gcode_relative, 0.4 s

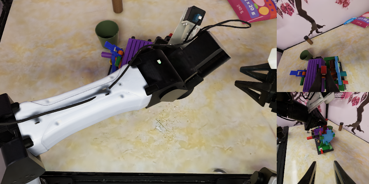R 249 -231 234, 44 84 -30, 89 -47 0, 39. L 344 -55 240, 87 1 -49, -19 -92 -35, 8. Camera -2 12 712, 41 1 -91, 1 -100 -1

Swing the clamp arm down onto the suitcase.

T1 G91 G1 X0.0 Y0.0 Z0.0 A0.0 B0.0 C0.0 S39.6
T2 G91 G1 X6.2 Y22.4 Z8.6 A-25.2 B4.1 C-2.0 S0.0
